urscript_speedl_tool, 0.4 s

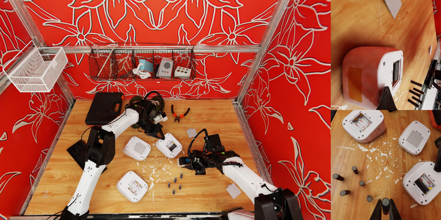R 87 763 341, -73 67 16, -5 -29 96, 9. L -12 807 517, 68 71 -21, 55 -67 -50, 0. Camera 873, 0 75 67, 100 0 0

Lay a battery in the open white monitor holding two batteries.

speedl(in_tool([0.003, 0.091, 0.044, 0.07, -0.52, -0.47]), a=5) # right
rq_move(255) # right
speedl(in_tool([0.000, 0.000, 0.001, 0.00, 0.00, 0.00]), a=5) # left
rq_move(255) # left
